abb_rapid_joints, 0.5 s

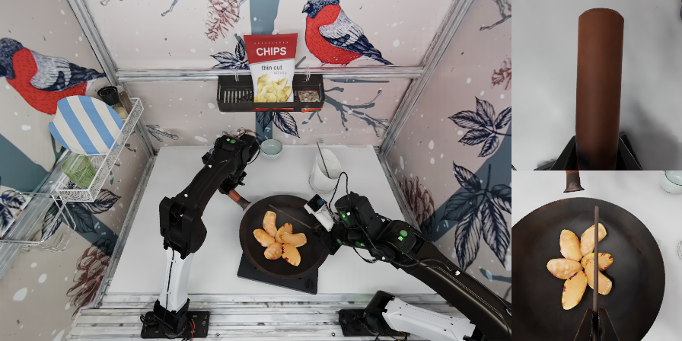R joints 42 55 59 -51 -2 -3, 202 -117 228, 47 48 -74, 72 -70 0, 4. L joints -28 122 126 -91 -21 -80, 392 162 182, 20 29 -94, 80 -60 -2, 31. Camera -119 51 884, 64 0 -77, -1 -100 -1
T_ROB_R: MoveAbsJ [42.4,55.3,58.6,-50.8,-1.7,-2.8], vmax, fine, tool0;
T_ROB_R: g_MoveTo 4.4;
T_ROB_L: MoveAbsJ [-28.2,122.0,126.1,-90.9,-20.7,-80.1], vmax, fine, tool0;
T_ROB_L: g_MoveTo 31.2;

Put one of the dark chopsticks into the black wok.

T_ROB_R: MoveAbsJ [79.2,72.8,59.5,-52.2,41.2,54.7], vmax, fine, tool0;
T_ROB_R: g_MoveTo 0.5;
T_ROB_L: g_MoveTo 24.5;
